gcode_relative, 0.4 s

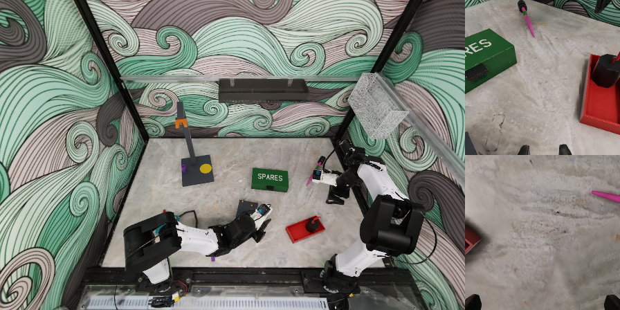R 314 -362 113, 13 15 -98, 92 -39 7, 93. L 200 -79 105, 56 -73 -39, -79 -61 2, 23. Camera -123 49 879, 64 1 -77, 0 -100 0

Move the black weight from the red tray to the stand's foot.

T1 G91 G1 X1.7 Y-0.5 Z0.5 A-0.3 B-0.2 C0.1 S93.0
T2 G91 G1 X-19.7 Y-53.5 Z-1.6 A-1.0 B-1.5 C-8.4 S23.3
